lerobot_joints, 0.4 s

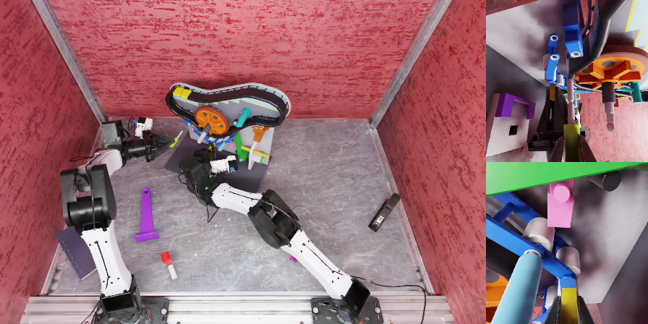R joints 51 159 126 17 61 99, 528 107 98, 97 -20 -13, -14 -7 -99, 12. L joints 12 123 84 -4 74 -40, 501 240 158, 38 -91 -19, -6 -23 97, 12. Camera -132 21 962, 57 -3 -82, -1 -100 3
{"right_j1.pos": 50.5, "right_j2.pos": 159.0, "right_j3.pos": 125.9, "right_j4.pos": 17.1, "right_j5.pos": 61.1, "right_j6.pos": 98.7, "right_grip.pos": 13, "left_j1.pos": 11.6, "left_j2.pos": 122.6, "left_j3.pos": 83.6, "left_j4.pos": -3.8, "left_j5.pos": 73.7, "left_j6.pos": -40.4, "left_grip.pos": 14}

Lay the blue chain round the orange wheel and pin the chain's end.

{"right_j1.pos": 51.2, "right_j2.pos": 156.8, "right_j3.pos": 127.8, "right_j4.pos": 6.6, "right_j5.pos": 58.7, "right_j6.pos": 104.9, "right_grip.pos": 0, "left_j1.pos": 9.5, "left_j2.pos": 122.3, "left_j3.pos": 82.7, "left_j4.pos": 2.3, "left_j5.pos": 72.0, "left_j6.pos": -44.3, "left_grip.pos": 0}
